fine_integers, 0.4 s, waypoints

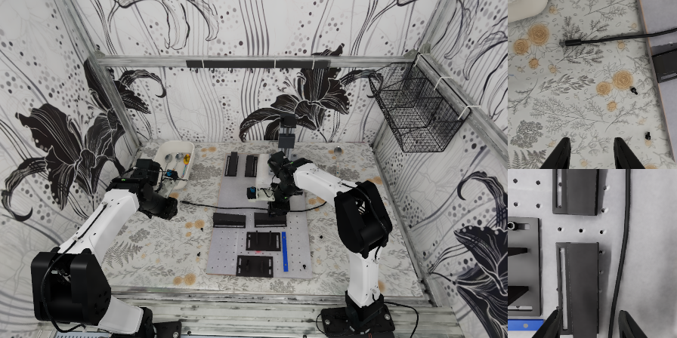R 354 -95 79, 5 33 -94, 100 -8 3, 46. L 334 249 146, 32 -12 -94, -37 -93 -1, 38. Camera -128 -11 869, 65 -3 -76, -7 -100 -2
35375,-9453,7933,-21365,-19726,-3892,4556,33368,24909,14560,29821,-5819,5236,3835

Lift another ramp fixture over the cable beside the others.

34603,-8947,6949,-20962,-19780,-3582,4508,33368,24909,14560,29821,-5819,5236,3824
